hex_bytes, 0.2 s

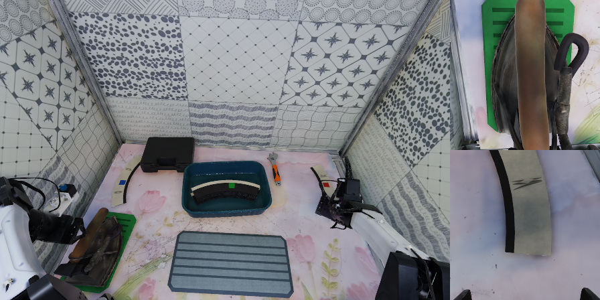R 416 737 395, 24 86 45, 88 0 -47, 78. L -434 623 262, 3 97 24, 99 -1 -10, 78. Camera 820, 2 72 69, 100 -2 0

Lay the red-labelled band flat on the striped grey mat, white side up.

80080080080080080028F8057FF8008008008002A3
